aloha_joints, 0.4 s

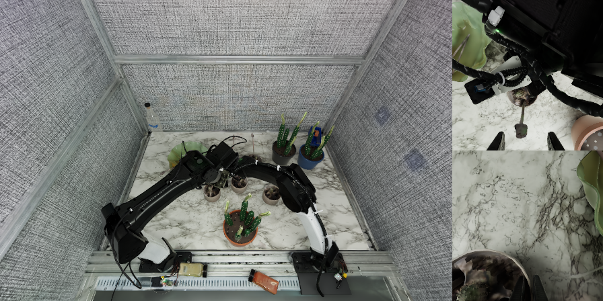R joints 45 132 100 -25 -31 -44, 336 145 60, -2 69 -72, 99 10 7, 8. L joints -47 83 86 -70 -18 -19, 259 110 242, 47 -5 -88, -36 -92 -14, 39. Camera -134 70 876, 64 0 -77, 0 -100 1
[-0.815, 1.454, 1.496, -1.214, -0.318, -0.330, 0.41, 0.778, 2.296, 1.747, -0.441, -0.540, -0.764, 0.08]

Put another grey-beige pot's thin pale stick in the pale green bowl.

[-0.780, 1.470, 1.388, -1.104, -0.304, -0.300, 0.42, 0.778, 2.296, 1.747, -0.441, -0.541, -0.764, 0.00]
